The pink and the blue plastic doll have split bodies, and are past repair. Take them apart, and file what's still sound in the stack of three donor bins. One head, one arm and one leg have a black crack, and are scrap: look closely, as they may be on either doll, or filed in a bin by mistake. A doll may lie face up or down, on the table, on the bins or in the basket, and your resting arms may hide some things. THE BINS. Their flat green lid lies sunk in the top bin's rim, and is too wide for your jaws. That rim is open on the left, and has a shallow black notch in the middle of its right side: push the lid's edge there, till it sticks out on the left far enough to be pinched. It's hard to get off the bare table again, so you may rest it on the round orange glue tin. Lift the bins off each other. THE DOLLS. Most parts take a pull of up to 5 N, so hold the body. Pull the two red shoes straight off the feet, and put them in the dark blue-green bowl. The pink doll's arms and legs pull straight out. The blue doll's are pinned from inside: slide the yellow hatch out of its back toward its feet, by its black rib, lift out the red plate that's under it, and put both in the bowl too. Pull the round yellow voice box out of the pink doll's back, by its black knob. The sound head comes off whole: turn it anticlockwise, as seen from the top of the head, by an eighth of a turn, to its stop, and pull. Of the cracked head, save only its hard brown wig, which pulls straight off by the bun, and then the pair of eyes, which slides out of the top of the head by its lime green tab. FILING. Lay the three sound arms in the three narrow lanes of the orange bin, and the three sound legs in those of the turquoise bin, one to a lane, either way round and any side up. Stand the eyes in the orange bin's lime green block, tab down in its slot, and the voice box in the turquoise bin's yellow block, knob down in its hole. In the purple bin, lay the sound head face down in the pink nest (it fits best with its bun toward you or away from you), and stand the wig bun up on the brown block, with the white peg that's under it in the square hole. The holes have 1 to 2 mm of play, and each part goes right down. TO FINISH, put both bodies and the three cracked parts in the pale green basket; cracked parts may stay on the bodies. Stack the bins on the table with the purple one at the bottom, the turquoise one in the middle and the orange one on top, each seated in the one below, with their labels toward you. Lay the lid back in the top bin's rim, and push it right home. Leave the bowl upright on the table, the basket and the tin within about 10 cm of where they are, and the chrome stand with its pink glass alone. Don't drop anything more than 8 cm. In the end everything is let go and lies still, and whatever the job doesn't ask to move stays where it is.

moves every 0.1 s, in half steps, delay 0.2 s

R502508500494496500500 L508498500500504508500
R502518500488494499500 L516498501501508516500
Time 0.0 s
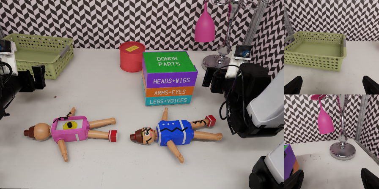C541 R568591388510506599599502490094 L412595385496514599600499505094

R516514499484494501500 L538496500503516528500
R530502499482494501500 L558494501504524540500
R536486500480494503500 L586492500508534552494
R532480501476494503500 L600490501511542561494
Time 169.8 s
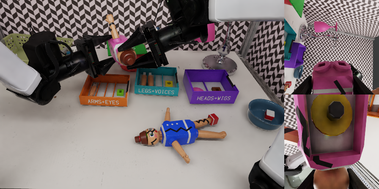C541 R490571361414549485550587497048 L482576386579490561479403511060

R514512493510492466490 L506508494
R508506496507494478490 L504506496
R506500498505496488490
R504498500504498494490
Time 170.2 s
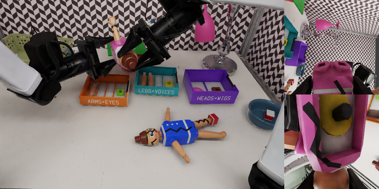C541 R491573360427566485566575506048 L483577385580492559482402512060

R502496502 L498498502
R502494502 L496496502
R502494504 L496496502
R500494504 L496496502
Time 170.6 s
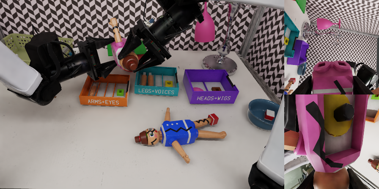C541 R492574359428568485568573507048 L484578385581493559483402512060

R500494504 L496496502
R500494504 L498496502
R500494504 L498496502
R500494502 L498498502
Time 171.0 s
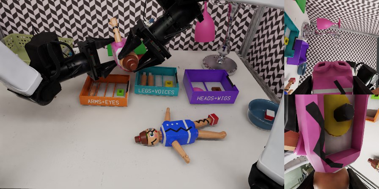C541 R492573359429568484568573507048 L484577385581493558482402512060

R500496502 L498498502
R500496502 L498498502
R498496502 L498498502
R498496500
R498496500
R500496502
R500496502
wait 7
R500498498500500500490 L496500504500498500490
R500498494498500500490 L496500506500496500490
R500498492496500500490 L494502508498494500490
R503498488494500500490 L492504510498492500490
R503498486492500500490 L489506514498490500490
R503498482490498500490 L487506515498490500490
R505498480490498500490 L485508515496488500490
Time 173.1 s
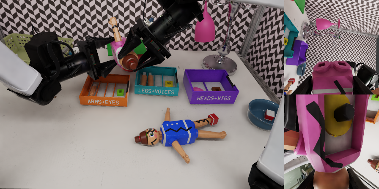C541 R491573360429569485568573508048 L483577385580492559482402512060

R505498478488498499490 L483508519496488500490
R505498476486498499490 L485510517496488500490
R505498474486498499490 L485510517496488500490
R505498474486498499490 L487510515496488502490
R505498474486500499490 L487510515496488502490
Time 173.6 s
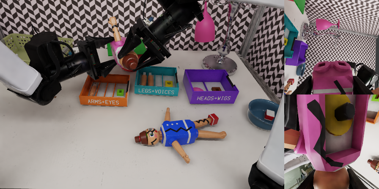C541 R491573360429568485568573509048 L483577385580492559481403512060

R505498474486500499490 L487510515496488502490
R505498474486500499490 L485510517496488502490
R505498476486500499490 L487510515498490502490
R505498476486500499490 L487510515498490502490
R505498478488500499490 L489510514498490502490
R505498478488498499490 L489510514496492500490
R503498480490498500490 L492508510496494500490
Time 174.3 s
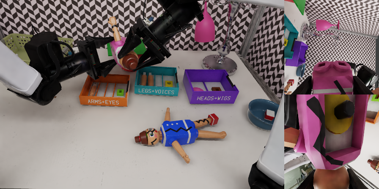C541 R492573359429568485568573508048 L483577386579492561482402512060

R500500490494498500490 L496504504
R496500504 L506502494
R495500512506500502490 L513502489500510500490
R495500514508502502490 L513502487500510500490
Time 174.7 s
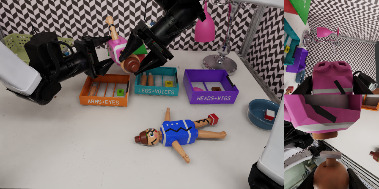C541 R493573355430568478569572503048 L480578389574494567481403512060

R495500514508502502490 L511502488500508500490
R495500512506502500490 L510502490500508500490
R500502508 L506502494
R500504506 L504500496
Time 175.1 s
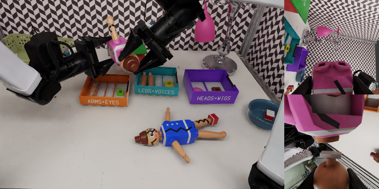C541 R492572356429567480568573504048 L481578388576494565481403512060

R502504504
R502504502
R502504502
R502504500
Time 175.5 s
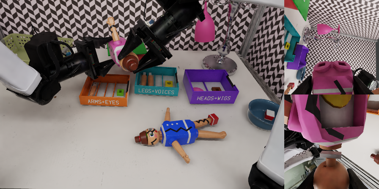C541 R492572357429567480568573504048 L481578387577494563482403513060

hold
hold
hold
hold
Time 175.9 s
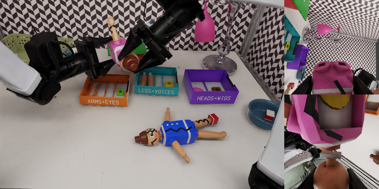C541 R492573357429568481568573504048 L481578387577494563482403513060

R512500499500502492490
R522500499503502486490
R542496502509508474490
R560488509520510465490
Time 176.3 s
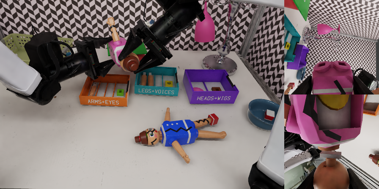C541 R493574357431570481571571504048 L481578387577494563482403513060

R585486516530514455490
R605488523538516448490
R625502528541516444490
R639516534541516440490
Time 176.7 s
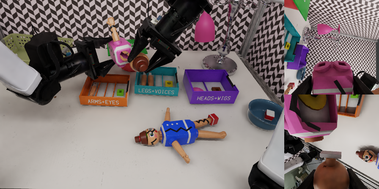C541 R502572358444583494582556507048 L481578387577494563482403513060

R650540543535512446490
R654558545528510449490
R651572559520506461490
R645572573517502471490
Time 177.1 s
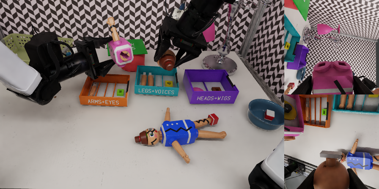C541 R522575362466593513594533507048 L481578387577494563482403513060

R632576592515500483490
R619582604511498488490
R593592612504494492490
R569604615498494494490
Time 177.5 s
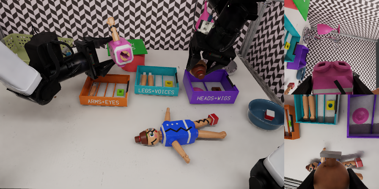C541 R545585373477595521597523502048 L481578387577494563482403513060

R539590602498492498490
R520562597502492500490
R508530578508494502490
R505518560506496502490
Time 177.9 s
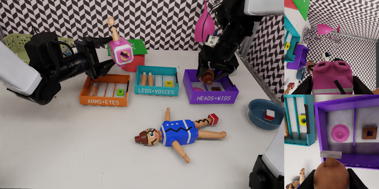C541 R554602386481597516598520501048 L481578387577494563482403513060

R504512534
R505512522
R507512514
R507512512
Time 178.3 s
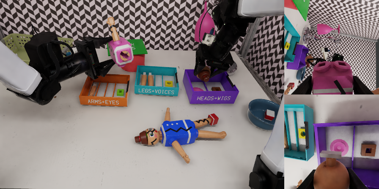C541 R553603393480596519598520503048 L481578387577494563482403513060

R507512512
R505512512
R506510508
R502506502
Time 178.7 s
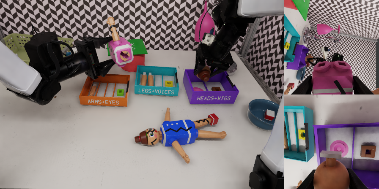C541 R554603394480596519598520503048 L481578387577494563482403513060

hold
hold
hold
hold
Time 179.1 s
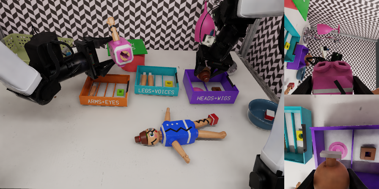C541 R554604394479596518598521503048 L481578387577494563482403513060

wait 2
R500508506502498500490
R497516514504498500490
R497530514
R498542510
R500550500
R498558492
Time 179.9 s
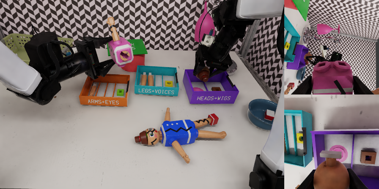C541 R554606397479596520598521504048 L481578387577494563482403513060

R498556492
R498554494
R498546494
R498544492496498500490
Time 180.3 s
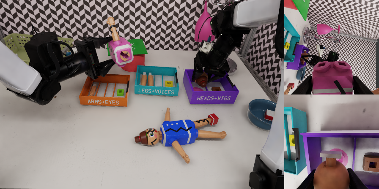C541 R554612396479596520598521504048 L481578387577494563481403513060

R498536490
R499532488
R499524488
R499520486
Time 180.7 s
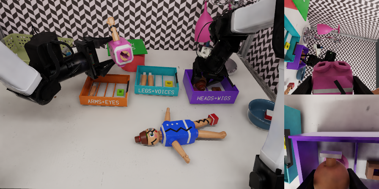C541 R554616396479596520598521505048 L481578387577494563481403513060

R499518488
R499518486
R499518486
R499518486
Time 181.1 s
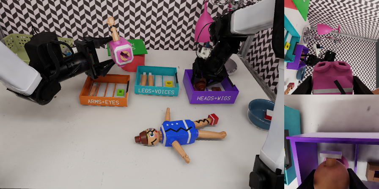C541 R554616396479596520598521505048 L481578387577494563481403513060

R499516488496500500514
R498510492498500500507
R498504496498500500506
hold
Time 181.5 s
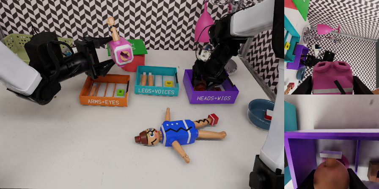C541 R554618395479596518598521505057 L481578387577494563481403513060

hold
hold
hold
hold
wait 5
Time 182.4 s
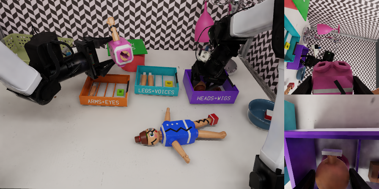C541 R554619395479596518598521505055 L481578387577494563481403513060

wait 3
R502494502 L504500492502508500490
R502490500 L507500482504516500490
R500478498 L507508474506528502490
R500466496 L505516468508538504490
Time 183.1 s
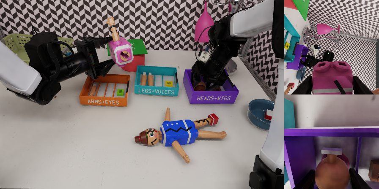C541 R554619394479596517598521504055 L482578387578493562482402513060

R500450500 L501530468508546508490
R502436502 L502538466508554510490
R500422508506500500500 L515542471508556510490
R498416508508498502500 L529546477508556510490
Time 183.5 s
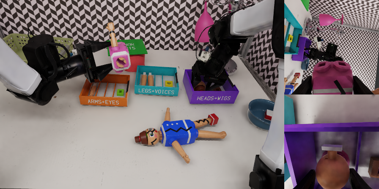C541 R554617393479597515598521504055 L481582384588494547486402514060

R487414511514494507500 L553536482508546508490
R480416509518488511500 L567524485508538506490
R460420498525478521500 L557514485504524504490
R444420493533468530500 L549510484500518504490
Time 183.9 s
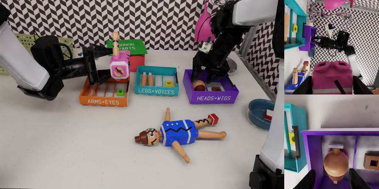C541 R553609395477596516597522505055 L486587385596494526491401511060

R427416479540456540494 L525516487496510506490
R413416470548448548494 L510520494494504506490
R403414466554442554493 L504524498492502506490
R395408467557438559500 L502526498490500506490
